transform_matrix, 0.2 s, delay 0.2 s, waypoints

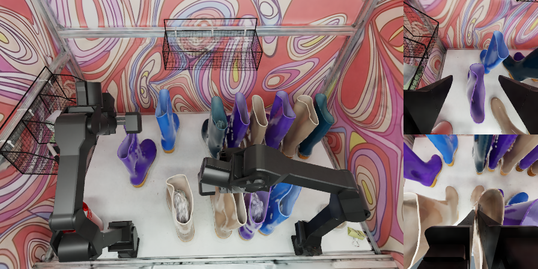R 112 -29 273, 45 14 -88, 12 -99 -10, 3. L 287 313 349, 71 1 -71, 2 -100 0, 86. Camera -208 43 874, 64 0 -77, -1 -100 -1
right matrix: 0.887 0.122 0.446 0.112 0.063 -0.988 0.144 -0.029 0.458 -0.100 -0.883 0.273; gripper: 0.003
left matrix: 0.707 0.021 0.707 0.287 0.017 -1.000 0.013 0.313 0.707 0.003 -0.707 0.349; gripper: 0.086

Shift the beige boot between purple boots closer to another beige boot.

right matrix: 0.881 0.170 0.441 0.112 0.105 -0.980 0.167 -0.023 0.461 -0.101 -0.882 0.279; gripper: 0.000
left matrix: 0.715 0.018 0.699 0.287 0.014 -1.000 0.011 0.313 0.699 0.002 -0.715 0.348
